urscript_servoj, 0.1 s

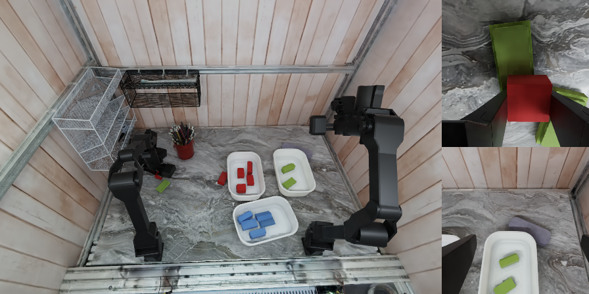R joints -9 73 102 -72 -7 -6, 302 -333 378, 74 0 -67, 0 -100 0, 86. L joints 6 109 73 -55 0 27, 335 337 33, 0 -1 -100, -37 -93 1, 27. Camera -199 56 875, 64 -2 -77, -3 -100 0
servoj([-0.1588, 1.2751, 1.7842, -1.2523, -0.1170, -0.1054]) # right
rq_move(0) # right
servoj([0.0998, 1.8950, 1.2784, -0.9572, 0.0048, 0.4718]) # left
rq_move(176) # left

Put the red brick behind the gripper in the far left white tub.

servoj([0.0855, 1.8749, 1.2784, -0.9773, 0.0047, 0.4640]) # left
rq_move(255) # left
